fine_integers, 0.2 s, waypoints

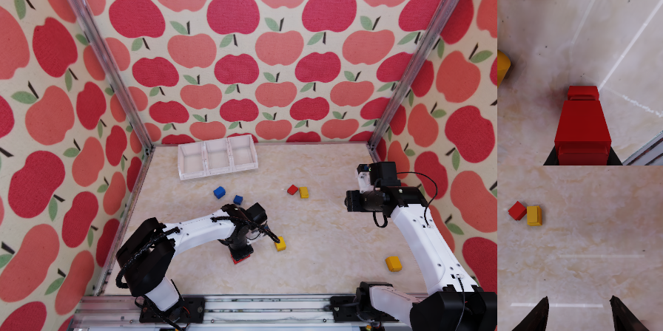R 286 -307 186, 48 0 -88, -1 -100 -1, 60. L 172 93 55, 0 0 -100, -88 -47 0, 31. Camera -126 43 883, 64 2 -77, 0 -100 -2
28579,-30714,18601,-30382,236,-7764,6042,17154,9295,5482,26892,-16215,85,3084

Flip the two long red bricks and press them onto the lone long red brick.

28605,-30638,18601,-30384,355,-7768,6013,17052,9333,5301,26851,-16239,-52,1876
